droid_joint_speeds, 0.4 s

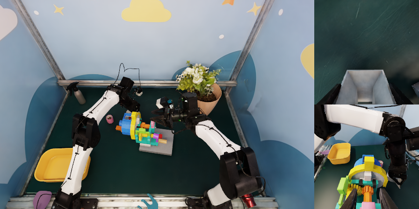R joints 17 88 62 -3 -60 -27, 338 -50 255, 16 96 -25, 99 -16 2, 37. L joints -21 142 134 -59 6 15, 528 81 80, 31 -24 -92, -62 -78 -1, 73. Camera -117 -63 898, 63 0 -77, 0 -100 0

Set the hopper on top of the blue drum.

[0.00, 0.00, 0.00, 0.00, 0.00, 0.00, 0.62, 0.00, 0.02, 0.02, -0.02, 0.00, -0.01, 0.67]
